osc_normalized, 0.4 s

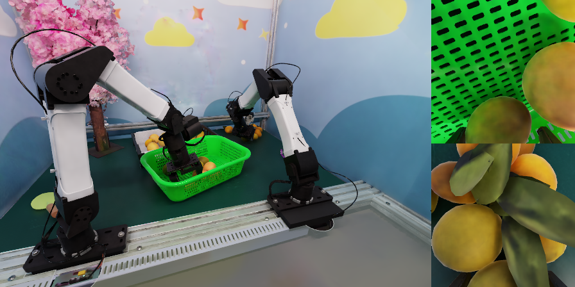R 514 -355 25, 41 -50 -76, -78 -62 -1, 60. L 156 17 37, -4 -24 -97, 3 -97 24, 63. Camera -402 90 432, 88 -26 -40, -28 -96 0

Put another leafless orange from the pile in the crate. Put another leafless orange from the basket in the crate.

[-0.014, 0.011, 0.052, -0.010, -0.006, -0.007, 0.07, -0.001, 0.013, 0.057, 0.002, 0.006, 0.001, 0.05]
